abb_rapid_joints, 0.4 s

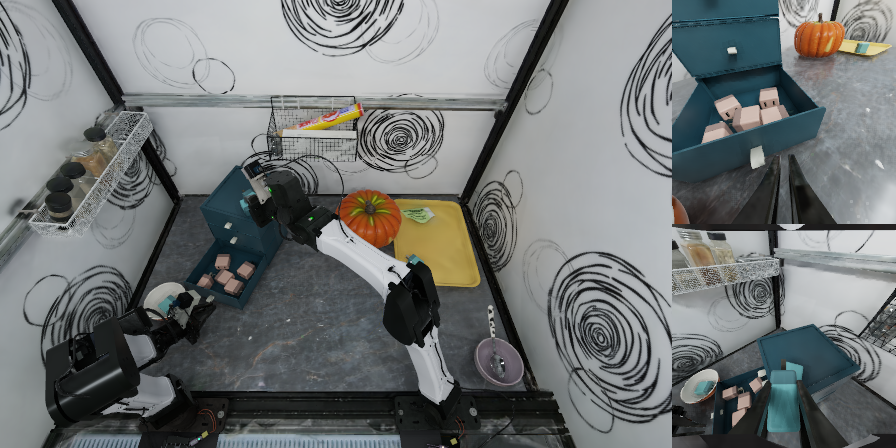R joints 46 119 116 -15 -1 0, 435 153 323, 63 70 -32, 74 -67 -1, 26. L joints 36 82 9 21 65 51, 256 298 57, 74 -59 -34, -63 -77 -3, 10. Camera -122 -52 887, 64 -1 -77, -1 -100 1
T_ROB_R: MoveAbsJ [46.0,119.4,116.5,-15.1,-1.5,0.2], vmax, fine, tool0;
T_ROB_R: g_MoveTo 25.7;
T_ROB_L: MoveAbsJ [35.6,81.7,9.5,20.7,64.6,50.6], vmax, fine, tool0;
T_ROB_L: g_MoveTo 9.8;

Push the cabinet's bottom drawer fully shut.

T_ROB_R: MoveAbsJ [45.7,119.4,116.5,-15.1,-1.1,0.5], vmax, fine, tool0;
T_ROB_R: g_MoveTo 0.0;
T_ROB_L: MoveAbsJ [35.8,81.7,8.7,18.9,65.1,50.5], vmax, fine, tool0;
T_ROB_L: g_MoveTo 9.7;
